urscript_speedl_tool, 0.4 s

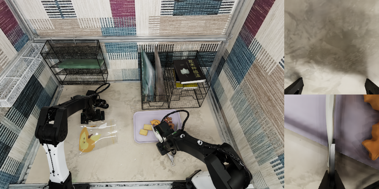R 107 883 332, -11 97 21, 88 0 48, 7. L -322 895 514, -2 100 7, 98 0 19, 92. Camera 909, -1 77 63, 100 2 0

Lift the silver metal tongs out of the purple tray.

speedl(in_tool([0.000, -0.001, 0.000, -0.02, 0.00, 0.00]), a=5) # right
rq_move(255) # right
speedl(in_tool([-0.037, 0.034, -0.003, -0.01, -0.07, 0.40]), a=5) # left
rq_move(0) # left
